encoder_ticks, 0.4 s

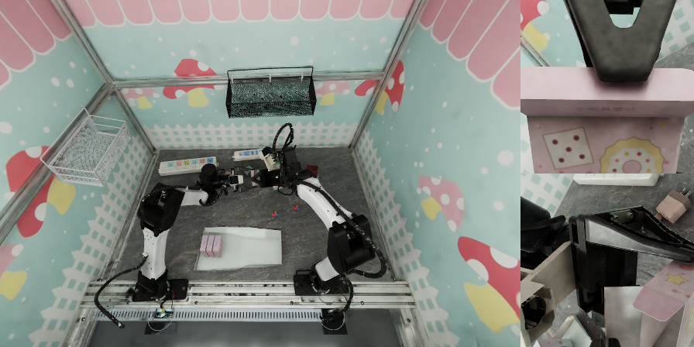R joints 20 86 68 -25 -38 16, 348 -70 222, 35 77 -54, 48 -64 -60, 2. L joints -28 125 68 59 58 34, 394 -58 165, 8 -100 2, -80 -8 -59, 65. Camera -152 -93 922, 60 0 -80, -3 -100 -2
2273,3026,2827,1765,1619,2234,2,1732,3467,2817,2722,2708,2440,65

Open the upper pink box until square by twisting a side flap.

2271,3031,2815,1791,1593,2232,23,1732,3467,2817,2727,2709,2440,60
